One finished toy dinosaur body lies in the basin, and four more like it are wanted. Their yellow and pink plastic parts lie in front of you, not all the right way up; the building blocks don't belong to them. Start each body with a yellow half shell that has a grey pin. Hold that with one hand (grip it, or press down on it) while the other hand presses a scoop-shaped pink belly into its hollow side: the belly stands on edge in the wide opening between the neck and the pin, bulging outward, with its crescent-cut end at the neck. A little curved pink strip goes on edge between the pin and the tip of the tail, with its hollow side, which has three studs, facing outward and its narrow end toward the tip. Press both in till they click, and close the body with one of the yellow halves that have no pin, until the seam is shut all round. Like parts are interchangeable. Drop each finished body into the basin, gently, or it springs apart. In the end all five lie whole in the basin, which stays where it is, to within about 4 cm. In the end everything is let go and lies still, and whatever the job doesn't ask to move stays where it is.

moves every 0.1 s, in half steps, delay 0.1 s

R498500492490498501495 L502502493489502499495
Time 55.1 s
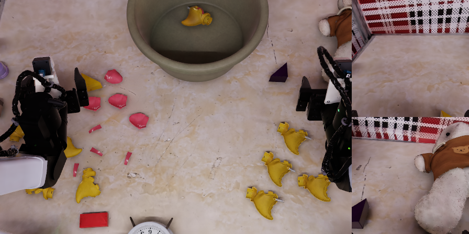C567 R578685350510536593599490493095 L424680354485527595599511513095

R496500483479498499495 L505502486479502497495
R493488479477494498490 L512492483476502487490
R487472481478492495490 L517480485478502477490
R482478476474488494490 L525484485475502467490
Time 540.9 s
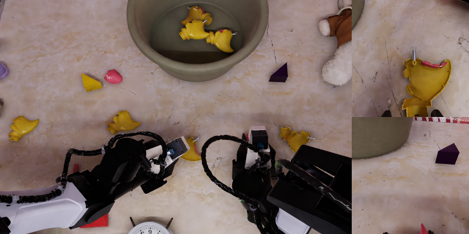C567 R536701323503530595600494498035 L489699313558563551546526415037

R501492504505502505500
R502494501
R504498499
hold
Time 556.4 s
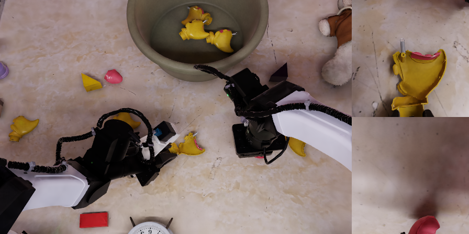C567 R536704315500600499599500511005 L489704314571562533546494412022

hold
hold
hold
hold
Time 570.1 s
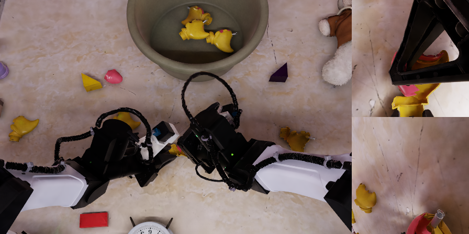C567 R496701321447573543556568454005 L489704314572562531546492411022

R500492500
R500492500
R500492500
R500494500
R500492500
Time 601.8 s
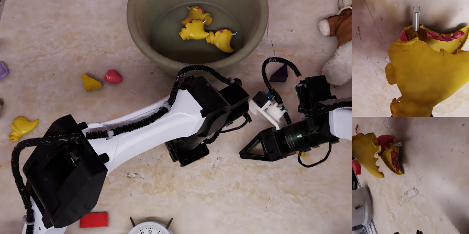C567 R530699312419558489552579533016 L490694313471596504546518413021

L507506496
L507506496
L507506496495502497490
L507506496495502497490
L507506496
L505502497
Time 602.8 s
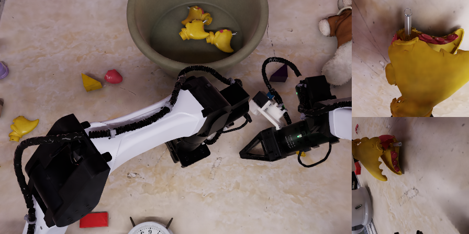C567 R530699312419558489552579533016 L491695313472596502545515412021

L500502502
L501504504498500500490
L501508504
L499510502
L494512501
L494512500
L492514500
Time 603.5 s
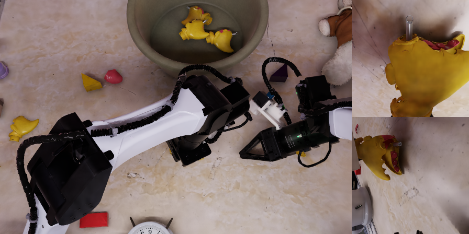C567 R530699312419558489552579533016 L491696314473596502545515412021

L491516496
L488520495
L486522493
L484524494
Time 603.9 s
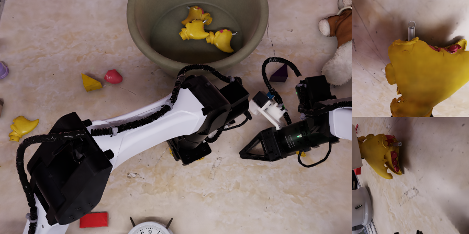C567 R530699312419558489552579533016 L491697314474596503545515412021

L484526496
L484524496
L486524495
L488522495
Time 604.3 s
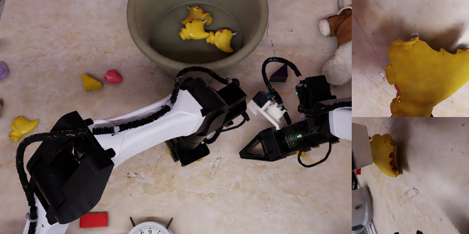C567 R530699312419558489552579533016 L491699314474596502545515412021

L490520492
L490520492
L489522490497500503490
L489524490495500503490
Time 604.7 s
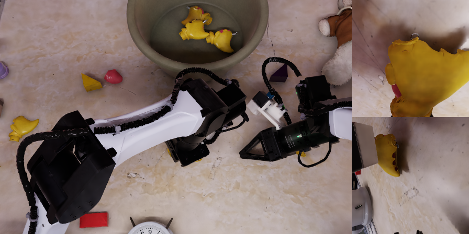C567 R530699312419558489552579533016 L491700314474596502545515412021

L487528491495500503490
L487528491495500505490
L487528491495500505490
L487526491495500505490
L487526491495500505490
L487528491495500505490
L487526491495500505490
L487526491495498505490
L487526491495498505490
L490516494
L495508497497500505490
L495502497
L495498497
L497492497
L499486494
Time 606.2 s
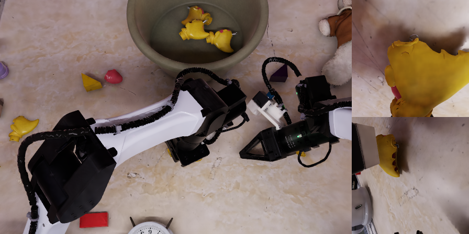C567 R530699312419558489552579533016 L491700315473596502545514412021

L499476494
L500468492
L497460488
L494456485
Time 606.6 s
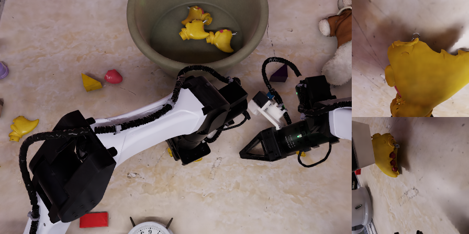C567 R530699312419558489552579533016 L491699315473596502545514412021

L485456481
L483452480
L485456483
L490458486
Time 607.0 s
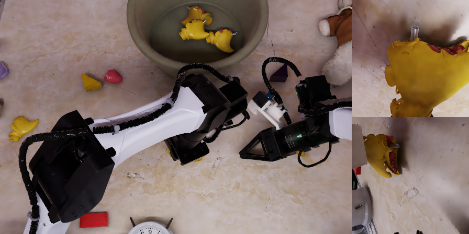C567 R530699312419558489552579533016 L490697314471596500545514412021

L490464486
L491468488
L491470488
L491470488
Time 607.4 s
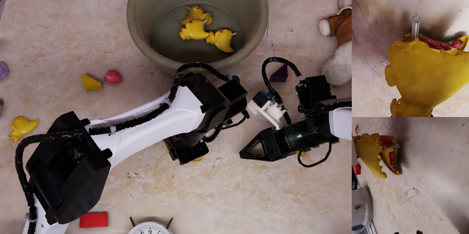C567 R530699312419558489552579533016 L490695314472596501545514412021

L493474489
L496484491
L499496494
L499502496
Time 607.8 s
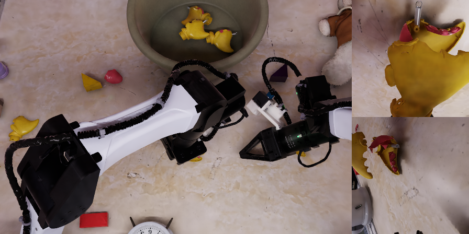C567 R530699312419558489552579533016 L489692313472596501546514412021

hold
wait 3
L503508497512506499490
L505512495524512496490
L508516498532516494490
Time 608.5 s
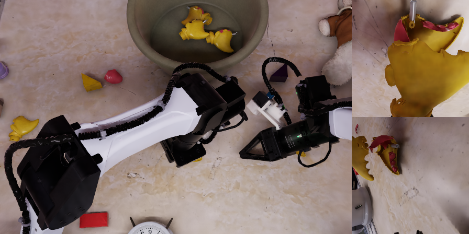C567 R530699312419558489552579533016 L488693311471596501544515411021

L516512515536516489490
L520510532532510488490
L518510537526506489490
L517508535520504491490
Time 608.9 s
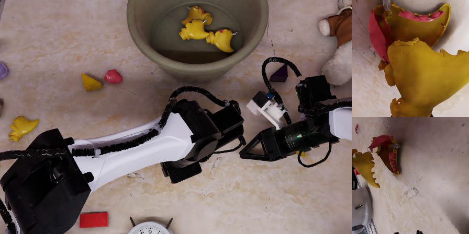C567 R530699312419558489552579533016 L487696308472595513538523410021

L513504528515504494490
L512496524513504495490
L512494522511502495490
L509494520509502496490
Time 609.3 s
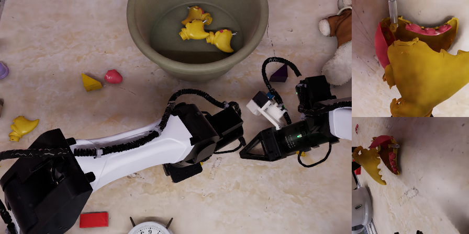C567 R530699312419558489552579533016 L488698309474595517538526411021

L509494518509502496490
L508492516509502496490
L506494515508502498490
L503494512
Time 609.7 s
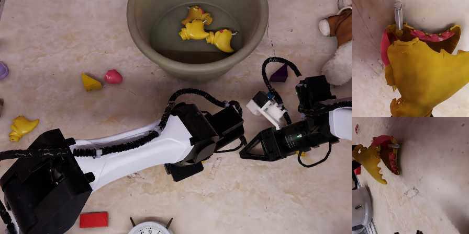C567 R530699312419558489552579533016 L488697310475595519538527412021

L501498506
hold
hold
hold
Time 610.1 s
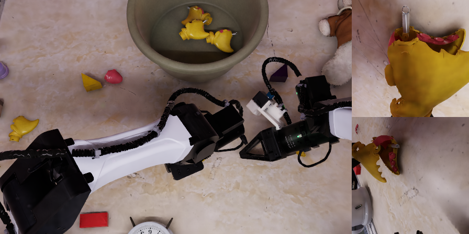C567 R530699312419558489552579533016 L489697311476595521537529412021

hold
L500502502
L499504502
L499508502
L499510502
L496514501
L494516501
L492518500
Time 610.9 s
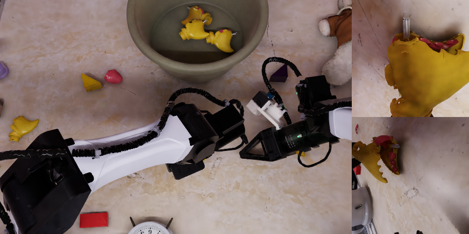C567 R530699312419558489552579533016 L489697312477595522537529412021

L492520502
L490522502
L491524504
L489526505
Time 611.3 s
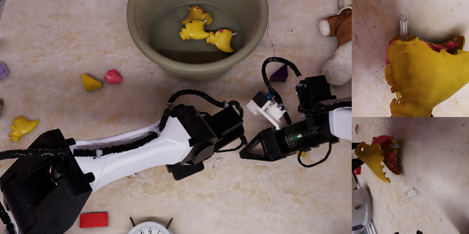C567 R530699312419558489552579533016 L489699312477595522536529412021

L489526505
L488528501
L491528498495498503490
L491528496493498504490
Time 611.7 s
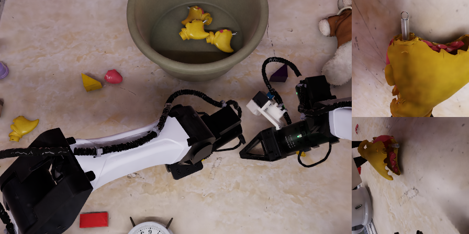C567 R530699312419558489552579533016 L489700313478595523537530412021

L492530494493498504490
L490534492491498504490
L489538488489498505490
L489536488489498505490
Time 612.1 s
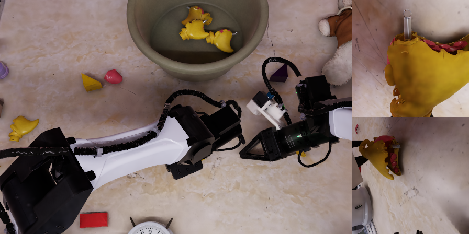C567 R530699312419558489552579533016 L489700313478595523537530412021

L491534490489498505490
L491530490489498505490
L491530490491498504490
L491528490491498504490
